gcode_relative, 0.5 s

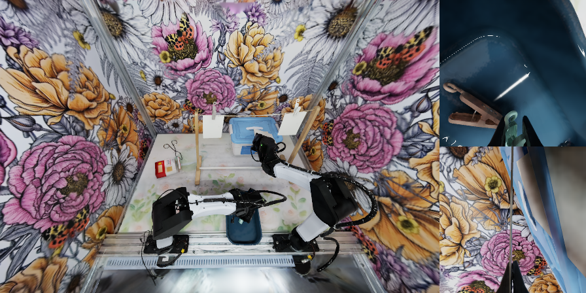R 496 -168 239, 99 -1 -12, -10 38 -92, 2. L 122 -72 37, 6 -26 -96, -57 -80 18, 20. Camera -67 58 795, 65 -1 -76, -1 -100 0

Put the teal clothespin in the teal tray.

T1 G91 G1 X-0.3 Y-0.4 Z-0.4 A0.0 B-0.1 C-0.2 S40.6
T2 G91 G1 X0.4 Y-0.1 Z-0.2 A-0.2 B0.0 C0.0 S53.5
